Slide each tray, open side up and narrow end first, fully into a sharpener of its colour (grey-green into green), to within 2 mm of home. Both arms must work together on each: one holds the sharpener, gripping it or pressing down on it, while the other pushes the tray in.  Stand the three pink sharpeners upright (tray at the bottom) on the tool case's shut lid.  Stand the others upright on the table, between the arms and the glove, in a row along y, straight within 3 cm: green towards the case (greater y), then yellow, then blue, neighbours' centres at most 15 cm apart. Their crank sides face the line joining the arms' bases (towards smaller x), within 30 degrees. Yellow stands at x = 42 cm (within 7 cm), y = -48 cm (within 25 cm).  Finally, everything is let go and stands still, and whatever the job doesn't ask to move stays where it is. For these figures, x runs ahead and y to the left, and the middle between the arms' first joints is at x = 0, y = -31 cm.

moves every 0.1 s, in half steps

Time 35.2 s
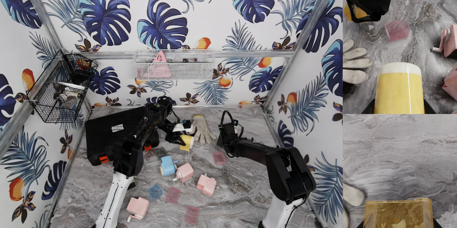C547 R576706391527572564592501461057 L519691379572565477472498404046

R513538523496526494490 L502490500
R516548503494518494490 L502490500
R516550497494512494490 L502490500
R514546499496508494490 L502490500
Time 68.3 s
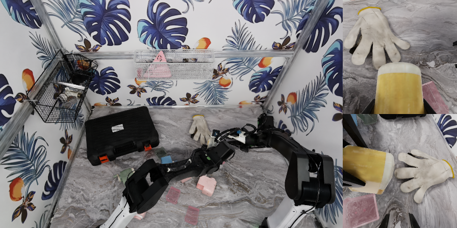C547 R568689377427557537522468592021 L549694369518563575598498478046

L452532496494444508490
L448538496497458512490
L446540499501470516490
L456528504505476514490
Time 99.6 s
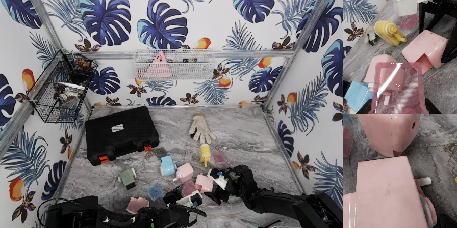C547 R543714332430560539550500587092 L515694319545542579554557439054

R502502498 L497418516548530502490
L502418510548534500490
L502418508548534500490
L502418508548536500490
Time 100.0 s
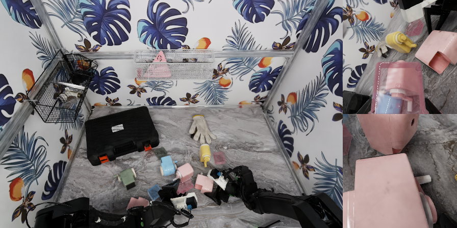C547 R543714332431561540551500586092 L511689322554529579539575446054

L502416506548538500490
L502414504550538500490
L502416500550540502490
L502420496550540502490
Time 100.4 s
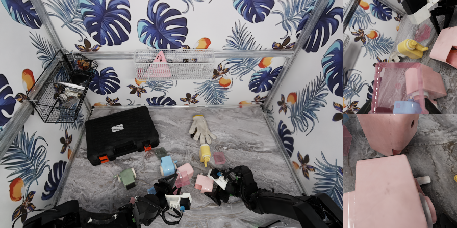C547 R543714332431561540550500586092 L507683326563518575526587458054

L500422494550542504490
L500424492550542504490
L500424490552544504490
L501426486552544506490
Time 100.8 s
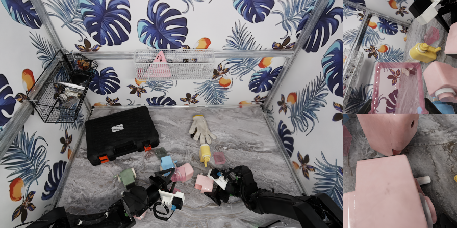C547 R543714332431561540550500586092 L503677329572509568514595472054

L501430482552546508490
L501432480552546508490
L501436480552546510490
L501434480552546510490
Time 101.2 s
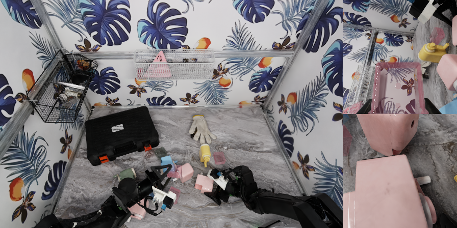C547 R543714332431561540550500586092 L500673331582504558503599489054

L501426480554546509490
L501420482556546509490
L507434478542538504490
L507444476540536506490
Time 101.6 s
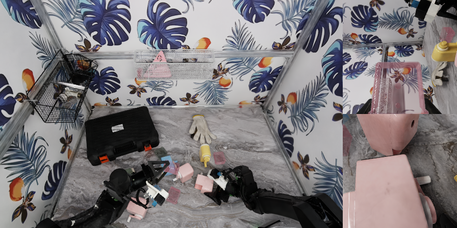C547 R543714332431561540550500586092 L497666332589498545497600509054

L505454478536534508490
L499454488534530508490
L503460488526524505490
L503468486522522505490
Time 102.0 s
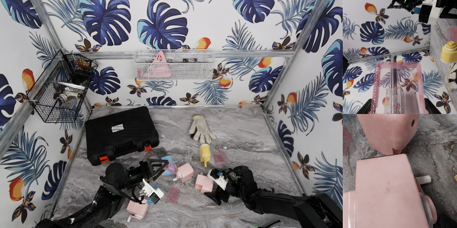C547 R543714331431561540550500586092 L496662331594497535495597523054

L501472488520520505490
L498470494522520505490
L498466496524520505490
L498470494520518505490
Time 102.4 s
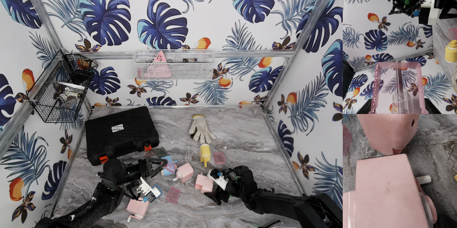C547 R543714331431561540550500586092 L495660332596497528494595531054

L500474492514514503490
L504480490510512500490
L506482492506508500490
L504480496506506498490
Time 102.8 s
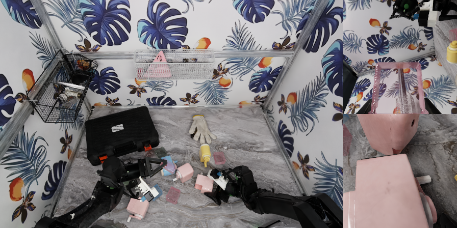C547 R543714331431561540550500586092 L495660331597497525494594534054

L504478496506504498490
L502482496504504498490
L502488496
L500492496
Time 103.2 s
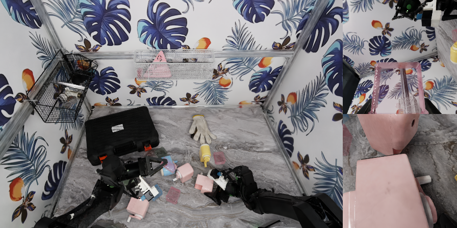C547 R543714331431561540550500586092 L495658331597497523495593536054

L500494498
L500494498
hold
hold
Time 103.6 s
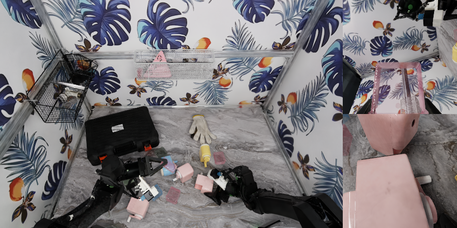C547 R543714331431561540550500586092 L495657331597496523495593537054

hold
hold
R500500500502500500460
R500500500502500500460
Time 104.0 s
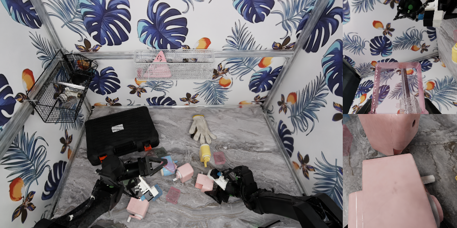C547 R543714331431561540550500586078 L495657331597496523495593536054

R502500502502500500460
R502500502502500500460
R502500502502500500460
R502500502
R502500502
hold
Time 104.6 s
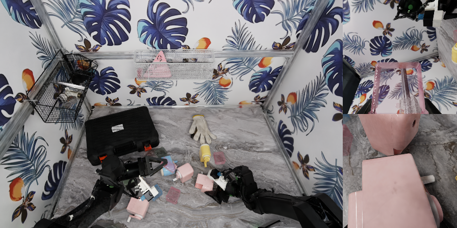C547 R543714331431560540550500587078 L495657331597496523495593536054

hold
R500464500
R500430500
R496418498488510503490
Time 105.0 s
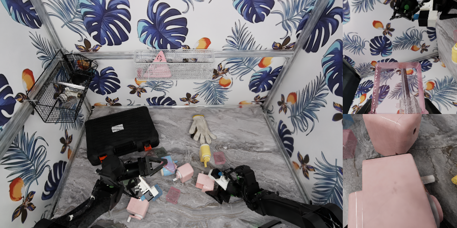C547 R543708331430559541550498587078 L495657331597496523495593536054

R492426500474522505490
R497472486454532502490
R501504478444538499490
R505510482444542499490
